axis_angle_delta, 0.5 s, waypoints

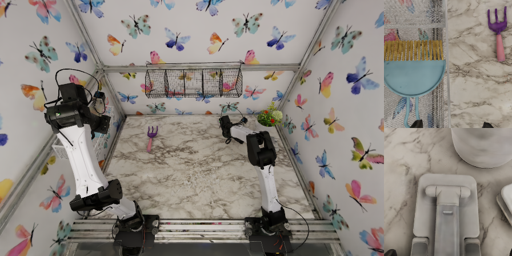R 524 -267 37, 46 -64 -61, -78 -62 6, 90. L 275 416 399, 56 23 -80, 1 -96 -27, 48. Camera -148 28 881, 65 3 -76, 3 -100 -2

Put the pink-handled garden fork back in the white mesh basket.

right position: -3.2 2.6 4.6; rotation: 0.16 -0.92 0.34 2.9; gripper: 9.0
left position: 2.4 -7.1 -1.7; rotation: -0.83 0.14 0.54 4.7; gripper: 4.9
